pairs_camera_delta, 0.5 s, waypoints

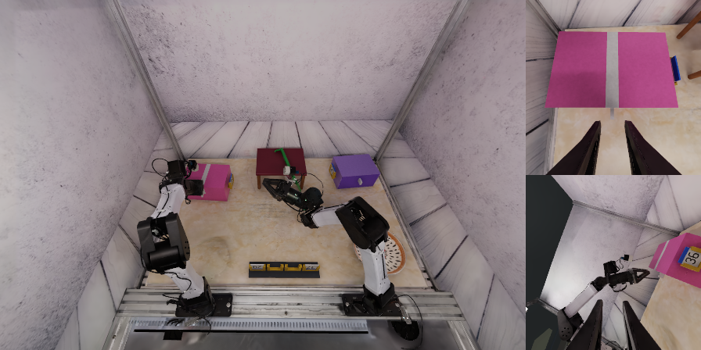R 14 31 842, -89 -45 0, -15 31 94, 25. L -297 57 958, 8 6 100, 100 1 -8, 30. Camera 902, -2 -65 -76

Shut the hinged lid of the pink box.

R: position x=+0 y=+0 z=+0 rotation rx=+0.1 ry=-0.1 rz=+0.1 grip=+1 | L: position x=+1 y=-32 z=-10 rotation rx=+7.0 ry=-0.2 rz=+1.5 grip=+1
